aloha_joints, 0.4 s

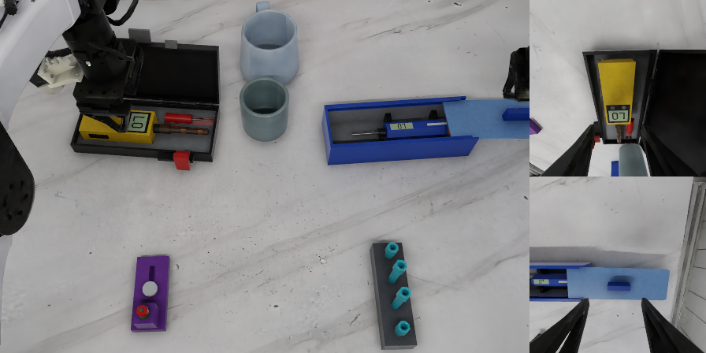R joints -10 117 101 -56 -6 -13, 463 -372 115, 32 4 -95, 7 -100 -2, 68. L joints -11 140 133 -82 3 -95, 468 209 74, 0 -5 -100, 100 -10 1, 61. Camera 10 -4 703, 47 1 -88, 0 -100 -1
[-0.192, 2.445, 2.325, -1.432, 0.044, -1.661, 0.65, -0.178, 2.037, 1.762, -0.972, -0.097, -0.223, 0.73]

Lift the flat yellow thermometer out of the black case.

[-0.159, 2.431, 2.187, -1.287, 0.131, -1.644, 0.64, -0.178, 2.037, 1.762, -0.972, -0.097, -0.223, 0.73]
